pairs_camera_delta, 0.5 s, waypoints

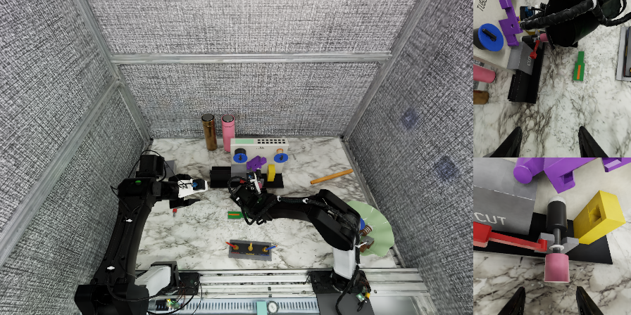R 93 152 931, 16 -24 96, 96 -19 -21, 48. L -145 122 731, 61 16 78, 14 94 -30, 55. Camera 887, -1 -63 -78

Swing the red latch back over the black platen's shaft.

R: position x=-53 y=+10 z=+0 rotation rx=+12.3 ry=-10.0 rz=+7.5 grip=-45 | L: position x=+0 y=+0 z=+0 grip=+1
